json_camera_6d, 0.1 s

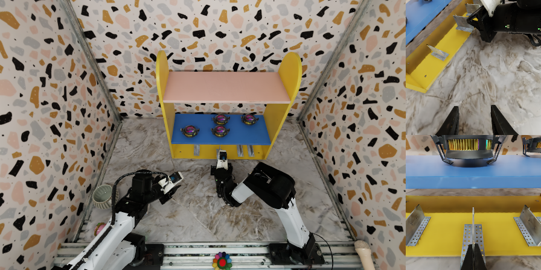R 88 113 957, 1 -68 74, 100 3 1, 2. L -113 202 806, 60 -12 79, 54 80 -28, 35. Camera 880, 1 -64 -77
{"right": {"position": [0.088, 0.113, 0.957], "rotation": [0.023, -0.737, -0.675, 1.000, 0.025, 0.006], "gripper": 0.002}, "left": {"position": [-0.113, 0.202, 0.806], "rotation": [0.592, -0.593, -0.545, 0.535, 0.795, -0.285], "gripper": 0.035}}

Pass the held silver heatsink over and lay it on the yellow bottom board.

{"right": {"position": [0.088, 0.105, 0.983], "rotation": [-0.006, -0.751, -0.660, 1.000, 0.002, -0.011], "gripper": 0.000}, "left": {"position": [-0.144, 0.226, 0.803], "rotation": [0.530, -0.782, -0.328, 0.703, 0.621, -0.347], "gripper": 0.035}}
